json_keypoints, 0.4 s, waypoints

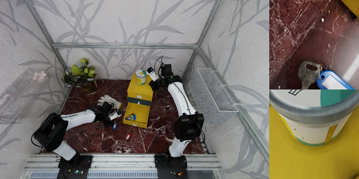R 443 -185 265, 53 47 -71, 66 -75 1, 0. L 256 101 26, 17 -29 -94, -87 -50 0, 34. Camera -122 -65 887, 64 -1 -77, 0 -100 1
{"right": {"points": [379.6, -240.4, 349.9, 436.6, -177.1, 264.8, 449.9, -192.1, 264.9]}, "left": {"points": [236.4, 136.2, 139.1, 233.0, 87.8, 26.0, 279.9, 115.0, 26.0]}}

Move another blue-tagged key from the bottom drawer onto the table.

{"right": {"points": [368.6, -237.9, 353.0, 422.3, -173.4, 266.7, 436.2, -187.7, 267.0]}, "left": {"points": [176.8, 105.4, 156.1, 197.3, 34.3, 53.5, 255.4, 88.6, 58.5]}}
